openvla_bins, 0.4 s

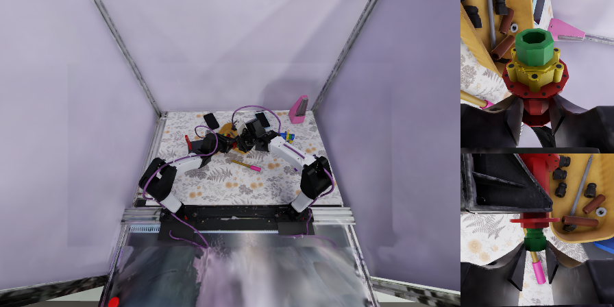R 61 -39 941, -54 1 84, 60 -69 40, 27. L 16 -66 965, 55 -43 72, 23 -75 -62, 34. Camera 958, -2 -51 -86

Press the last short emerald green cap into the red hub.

125 126 128 128 128 128 0 128 128 128 128 128 128 0
